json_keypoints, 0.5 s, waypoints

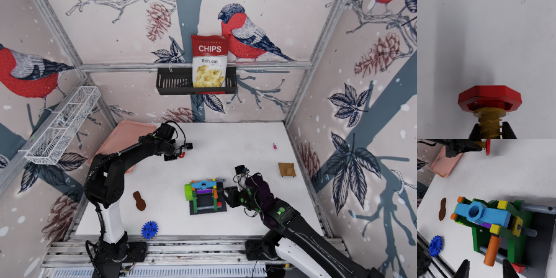R 185 -119 183, 53 66 -53, 38 -74 -55, 26. L 443 114 92, 42 -22 -88, -91 -13 -40, 20. Camera -127 -58 881, 64 0 -77, -1 -100 -1
{"right": {"points": [122.1, -198.5, 247.2, 176.5, -102.0, 195.8, 193.9, -135.9, 170.7]}, "left": {"points": [392.6, 140.5, 197.5, 425.0, 111.5, 83.9, 461.1, 116.5, 99.9]}}

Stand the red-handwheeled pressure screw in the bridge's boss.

{"right": {"points": [159.8, -202.7, 271.8, 196.6, -89.0, 232.7, 233.2, -139.6, 191.7]}, "left": {"points": [347.6, 132.4, 241.3, 391.6, 34.1, 187.4, 409.5, 41.0, 193.1]}}
